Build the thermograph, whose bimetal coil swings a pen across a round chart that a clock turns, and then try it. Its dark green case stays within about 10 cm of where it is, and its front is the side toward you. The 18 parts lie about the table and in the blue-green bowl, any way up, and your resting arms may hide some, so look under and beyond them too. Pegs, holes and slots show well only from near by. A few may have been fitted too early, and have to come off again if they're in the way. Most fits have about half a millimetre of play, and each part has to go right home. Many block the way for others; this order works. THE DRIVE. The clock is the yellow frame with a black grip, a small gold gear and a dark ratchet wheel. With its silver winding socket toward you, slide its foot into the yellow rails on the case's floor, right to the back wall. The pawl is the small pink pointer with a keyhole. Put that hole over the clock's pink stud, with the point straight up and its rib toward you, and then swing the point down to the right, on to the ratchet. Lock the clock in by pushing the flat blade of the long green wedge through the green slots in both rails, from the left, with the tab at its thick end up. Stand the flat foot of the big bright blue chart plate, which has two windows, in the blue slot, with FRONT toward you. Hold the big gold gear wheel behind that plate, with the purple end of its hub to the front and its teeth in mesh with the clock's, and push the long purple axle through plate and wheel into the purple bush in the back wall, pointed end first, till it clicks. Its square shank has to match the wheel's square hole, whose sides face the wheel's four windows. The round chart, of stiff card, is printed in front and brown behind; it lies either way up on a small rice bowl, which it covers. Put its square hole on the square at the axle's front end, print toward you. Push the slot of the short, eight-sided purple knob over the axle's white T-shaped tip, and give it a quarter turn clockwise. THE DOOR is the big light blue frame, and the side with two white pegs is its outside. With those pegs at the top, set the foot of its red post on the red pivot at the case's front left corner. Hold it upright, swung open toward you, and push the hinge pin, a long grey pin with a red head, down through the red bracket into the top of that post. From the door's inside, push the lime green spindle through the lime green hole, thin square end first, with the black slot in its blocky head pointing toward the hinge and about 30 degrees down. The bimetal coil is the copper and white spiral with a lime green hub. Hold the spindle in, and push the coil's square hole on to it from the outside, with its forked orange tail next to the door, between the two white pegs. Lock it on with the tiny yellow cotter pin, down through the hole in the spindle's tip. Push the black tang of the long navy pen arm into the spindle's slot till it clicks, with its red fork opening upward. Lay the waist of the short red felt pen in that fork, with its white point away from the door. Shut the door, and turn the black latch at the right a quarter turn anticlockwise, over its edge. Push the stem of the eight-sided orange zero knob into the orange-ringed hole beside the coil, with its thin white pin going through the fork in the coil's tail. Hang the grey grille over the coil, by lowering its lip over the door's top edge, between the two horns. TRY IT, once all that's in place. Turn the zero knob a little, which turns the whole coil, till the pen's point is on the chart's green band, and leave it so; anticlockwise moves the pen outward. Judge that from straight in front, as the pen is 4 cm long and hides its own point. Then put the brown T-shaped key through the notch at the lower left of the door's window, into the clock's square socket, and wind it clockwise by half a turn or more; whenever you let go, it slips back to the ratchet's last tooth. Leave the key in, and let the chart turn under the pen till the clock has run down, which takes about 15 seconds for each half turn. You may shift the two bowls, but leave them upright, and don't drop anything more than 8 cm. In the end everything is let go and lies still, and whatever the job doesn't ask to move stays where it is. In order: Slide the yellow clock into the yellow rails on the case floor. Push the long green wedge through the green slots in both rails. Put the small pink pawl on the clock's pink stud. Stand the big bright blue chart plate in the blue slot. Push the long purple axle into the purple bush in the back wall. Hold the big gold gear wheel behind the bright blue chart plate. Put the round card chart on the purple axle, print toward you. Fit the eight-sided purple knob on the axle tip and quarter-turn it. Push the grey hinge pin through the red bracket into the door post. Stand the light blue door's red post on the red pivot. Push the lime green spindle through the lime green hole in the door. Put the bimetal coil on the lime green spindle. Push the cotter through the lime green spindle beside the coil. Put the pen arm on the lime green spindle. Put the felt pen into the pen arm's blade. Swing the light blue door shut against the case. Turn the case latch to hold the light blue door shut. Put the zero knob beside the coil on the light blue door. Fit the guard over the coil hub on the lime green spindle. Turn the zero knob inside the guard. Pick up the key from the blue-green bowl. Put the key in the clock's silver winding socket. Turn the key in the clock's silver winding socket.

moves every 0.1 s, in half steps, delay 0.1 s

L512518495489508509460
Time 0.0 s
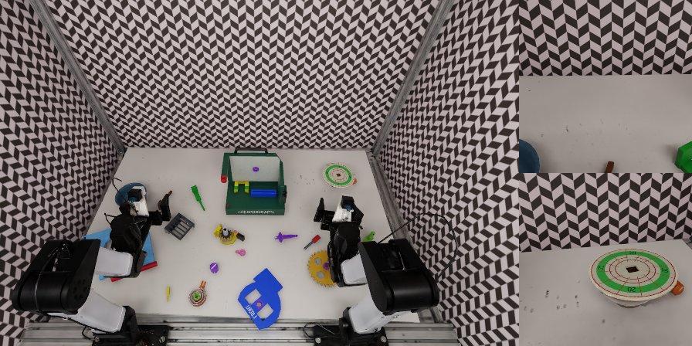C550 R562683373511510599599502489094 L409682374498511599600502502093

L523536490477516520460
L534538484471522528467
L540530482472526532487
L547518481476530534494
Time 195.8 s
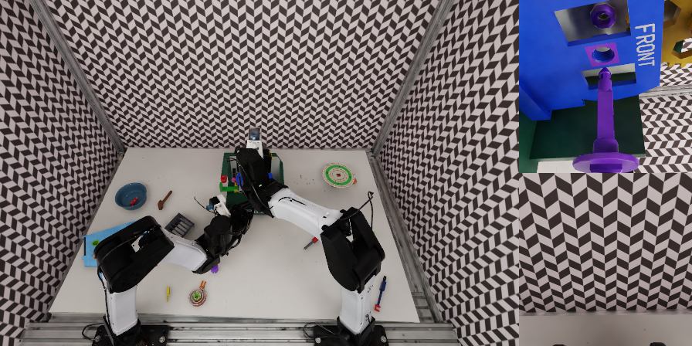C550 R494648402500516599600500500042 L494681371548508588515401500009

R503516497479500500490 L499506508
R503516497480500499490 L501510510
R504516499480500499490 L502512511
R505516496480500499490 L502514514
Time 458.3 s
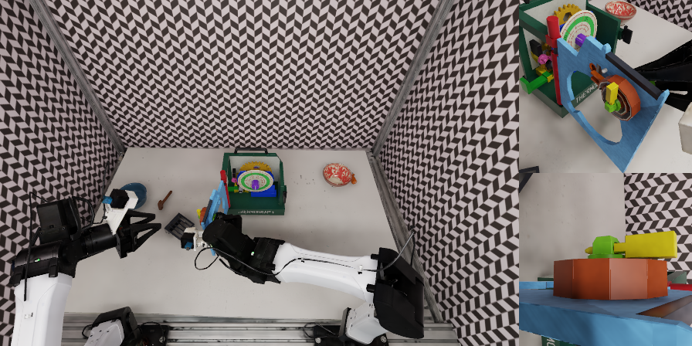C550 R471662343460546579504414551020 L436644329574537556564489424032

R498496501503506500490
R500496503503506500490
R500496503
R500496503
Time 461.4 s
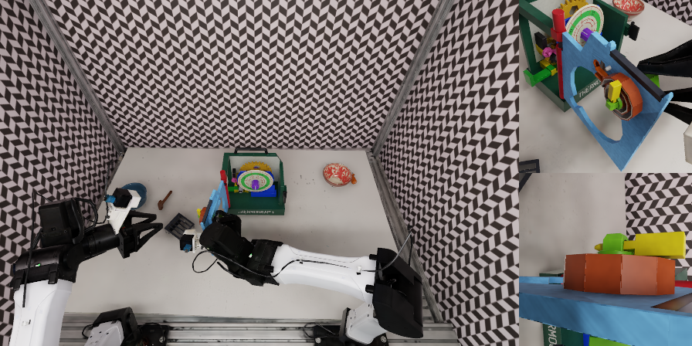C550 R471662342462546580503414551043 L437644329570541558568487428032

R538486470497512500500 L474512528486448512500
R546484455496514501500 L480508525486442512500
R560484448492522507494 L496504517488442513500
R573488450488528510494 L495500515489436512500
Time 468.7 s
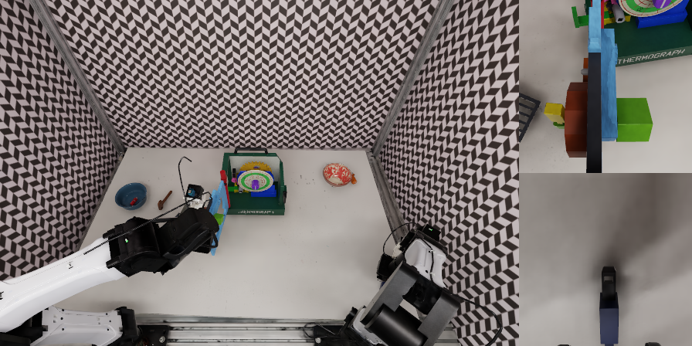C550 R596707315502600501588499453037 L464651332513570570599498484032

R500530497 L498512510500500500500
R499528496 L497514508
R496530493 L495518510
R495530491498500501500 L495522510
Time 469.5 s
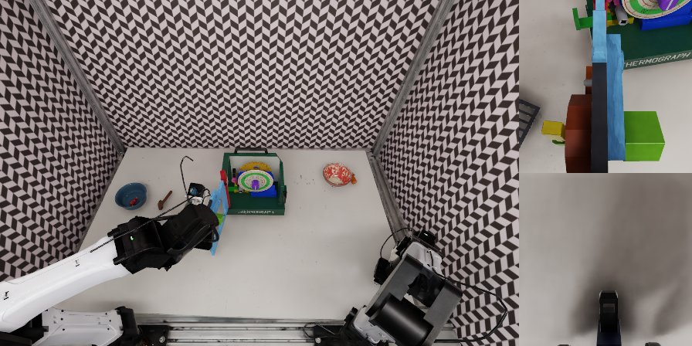C550 R596714315501600501588500453037 L464654335513570571599498484032

R495512494 L496512501
R493512492 L494512500
R495510494 L494512500
R497506497 L496508498
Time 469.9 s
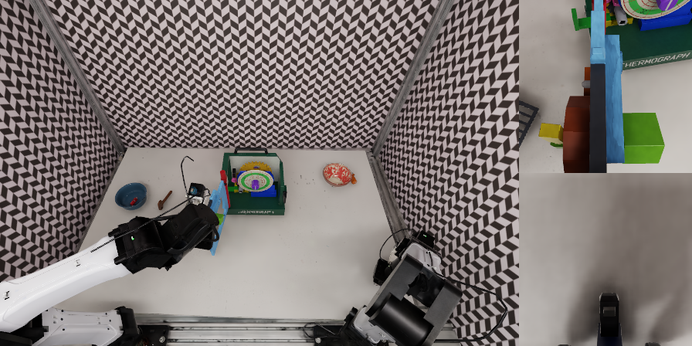C550 R596715314501600501588500453037 L464655335513570570599498484032

R500502500
hold
hold
hold
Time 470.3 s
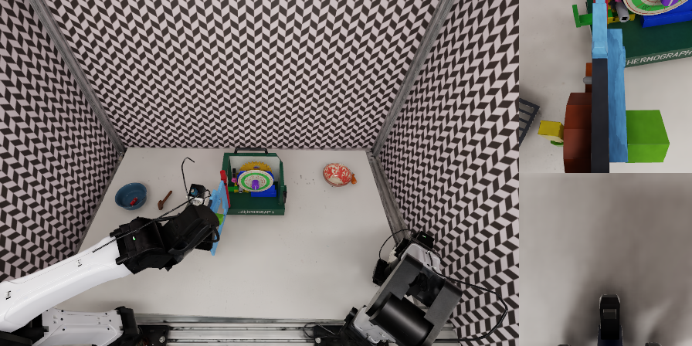C550 R596715314501600501588500453037 L463656335513570570599499484032

R499500498498500501463 L497498500500498500467
R499500498498500501462 L498498501500498500467
R499500498498500501486 L498500501500498500487
R502498499500500500490 L500500500500498500493
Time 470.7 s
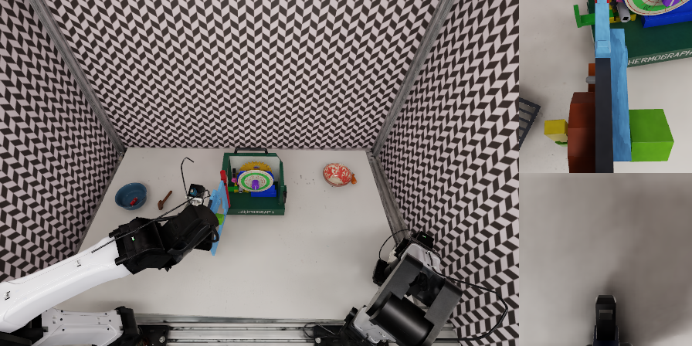C550 R596715314501600501588500453010 L463655335512570570599499484008

R500498497500500500490 L500498500500498500492
R499498498500500500490 L500500500500498500492
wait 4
R491468502503496503490
R482438507508492506490
R467428520520482504490
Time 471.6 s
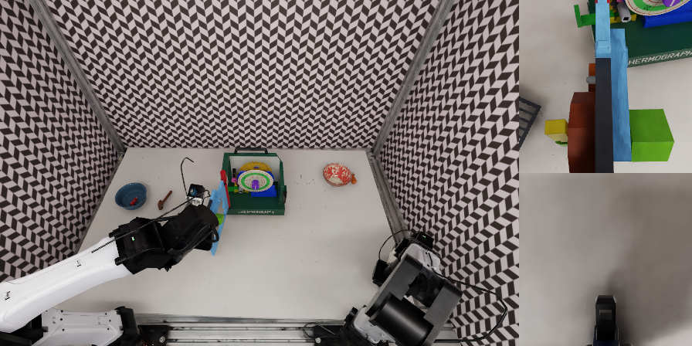C550 R595714313499600500588501453010 L463655335512570570599499484008

R458434534531472499490
R440456531534466500490
R431472530535462501490
R427480526534462502490
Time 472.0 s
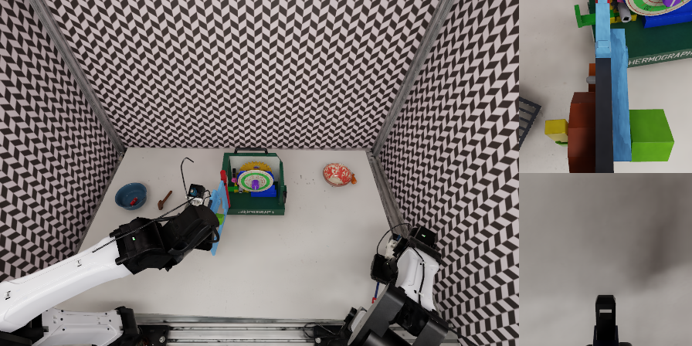C550 R589704317501599516593505464010 L463655335512570570599499484008

R431480530535462501490
R434476536540462500490
R435476538540464500490
R435474541541464499490
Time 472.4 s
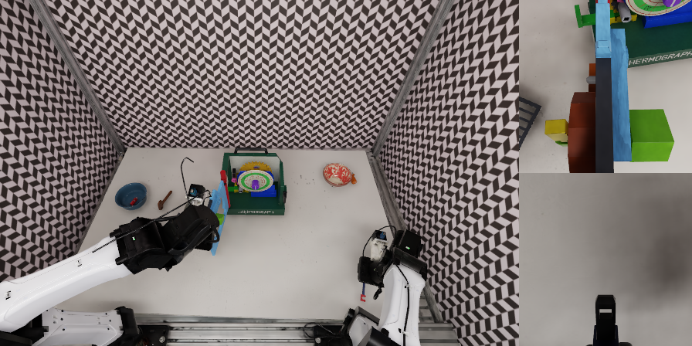C550 R578701320496595532598509484010 L463655335512570570599499485008

R436472545543464497490
R438470548546464498490
R440466550546466498490
R441464551547466499490
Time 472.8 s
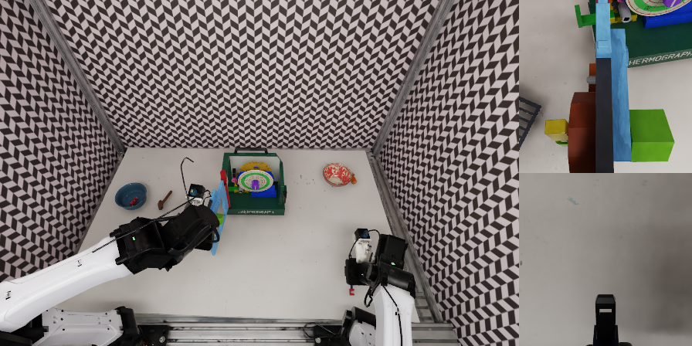C550 R567698323490587548599508507010 L463655335512570570599499485008

R440460552547468499490
R438460551547468499490
R437456552550468499490
R440452552551468501490
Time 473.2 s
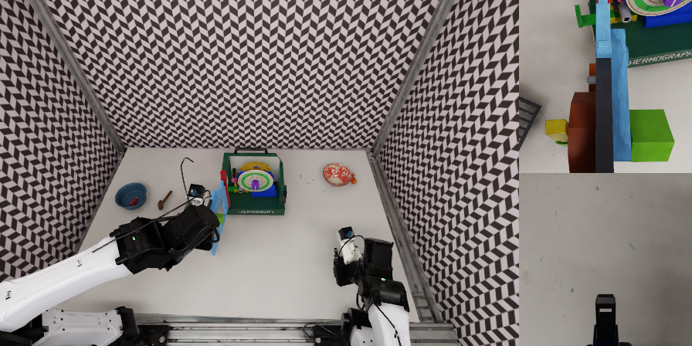C550 R557695328479577560596503528010 L463655335512570570599499485008

R440448552551470501490
R437444552552470502490
R434440552554468501490
R435436551555470503490
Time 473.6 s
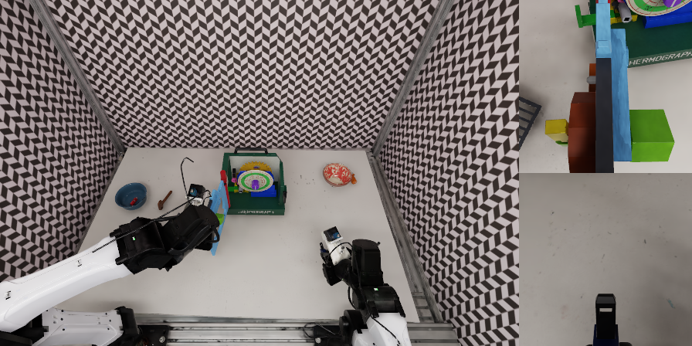C550 R547692331467565568588497547010 L463655335512570570599499485008

R435432551557470501490
R434428549559468501490
R436428548559468501490
R433426545561466503490
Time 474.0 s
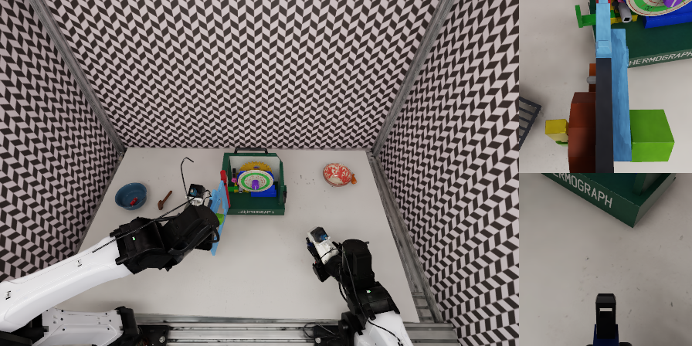C550 R537688335454552572579487560010 L463655335512570570599499485008

R428422542562464504490
R424418537565460505490
R421414534566460506490
R420414530566458506490
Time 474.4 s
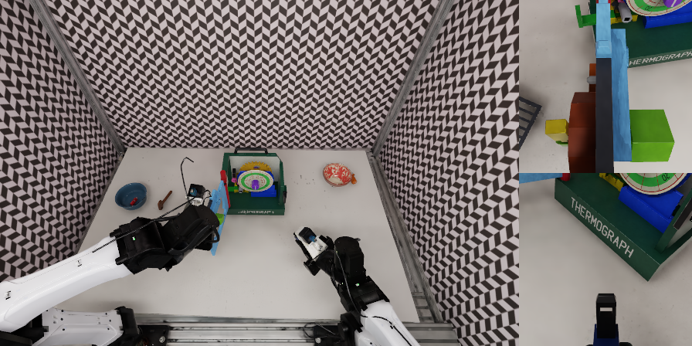C550 R527686339442540571567474570010 L463655335512570570599499485008

R419416525566458506490
R419418523565458507490
R422422520565458507490
R422424517562458507490
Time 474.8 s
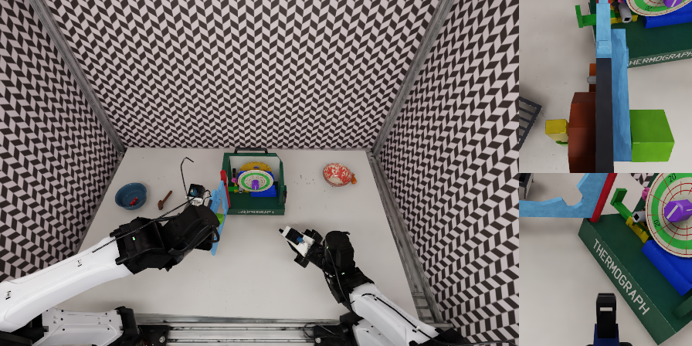C550 R517684343429530563552462577010 L463655335512570570599499485008

R421416518565456507490
R418412521566456509490
R419412523564456510490
R421420518562456510490
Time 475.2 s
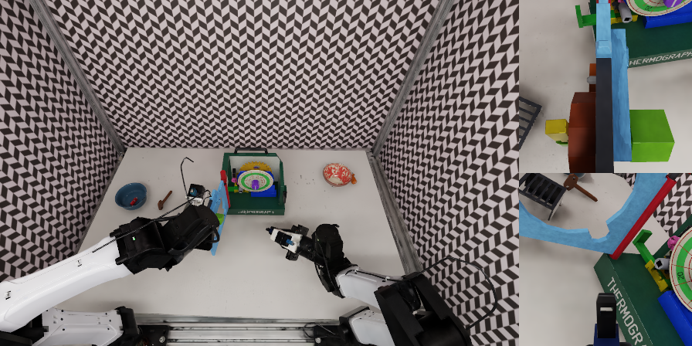C550 R506683346417522552535448578010 L463655335512570570599499485008

R422426517560454509490
R422432520555458508490
R428440520549462508490
R447448512539472508490
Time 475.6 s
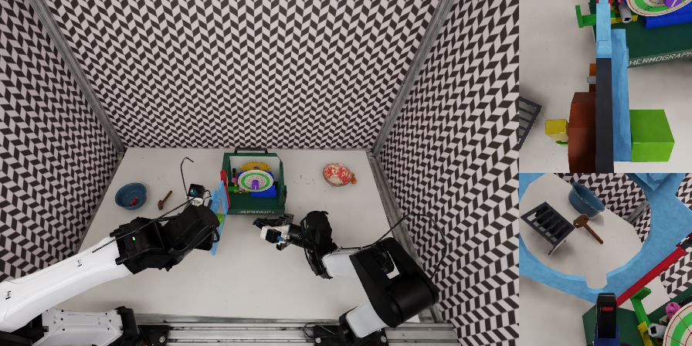C550 R496679350408512537520434572010 L463655335512570570599499485008

R456454507535476507490
R459458504532478507490
R457462505532478507490
R463466506529480506490
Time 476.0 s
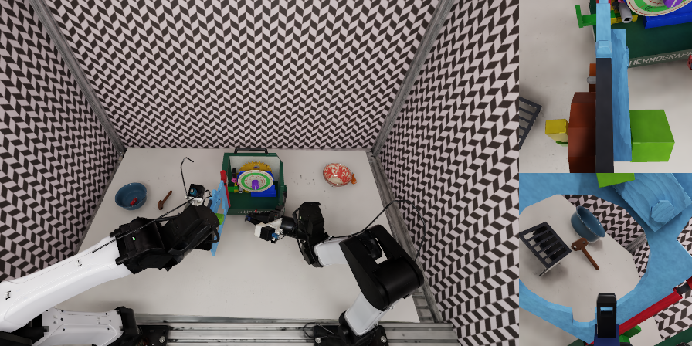C550 R490676352404508528513426566010 L463655335512570570599499485008

R471470504524484506490
R474470501521488506490
R473470502521488506490
R473472505519488507490
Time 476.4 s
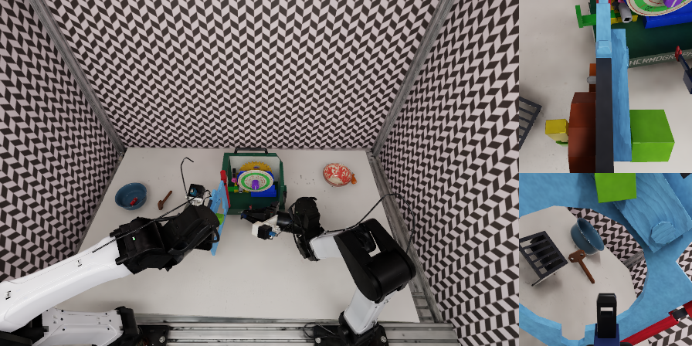C550 R487674353403506522509422561010 L463655335512570570599499485008

R472474508518488506490
R476476505518490506490
R480476501515492505490
R486482499512494505490
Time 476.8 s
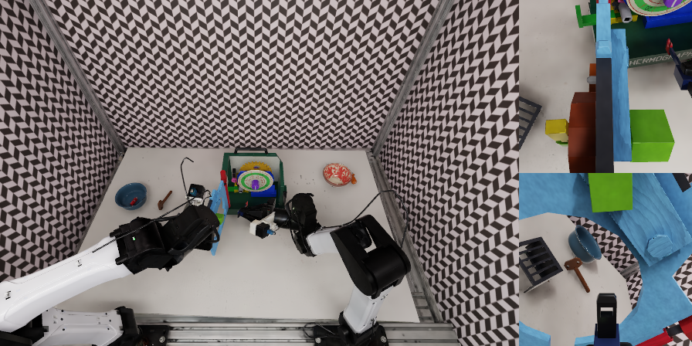C550 R484673354402504518507419558010 L463655335512570570599499485008

R489484499510496505490
R489484499510496505490
R489484502510498505490
R490484501508498503490
